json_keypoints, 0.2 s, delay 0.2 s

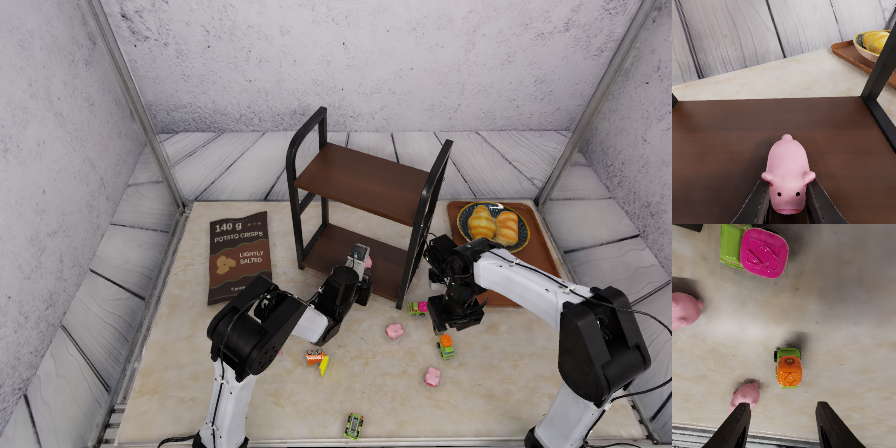R 267 -170 83, -7 0 -100, 19 -98 -1, 46. L 434 17 74, 84 -42 -34, -44 -90 -1, 21. Camera -147 86 893, 67 0 -74, -1 -100 0
{"right": {"points": [275.7, -169.3, 202.4, 260.5, -137.0, 83.1, 273.1, -202.2, 82.4]}, "left": {"points": [333.2, 66.3, 115.0, 425.2, -1.9, 73.8, 443.5, 35.0, 74.0]}}

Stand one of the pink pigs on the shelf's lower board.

{"right": {"points": [274.8, -169.7, 201.1, 257.8, -138.9, 81.6, 270.9, -204.5, 81.5]}, "left": {"points": [332.4, 65.8, 114.2, 424.6, -1.3, 72.3, 441.6, 32.6, 72.6]}}
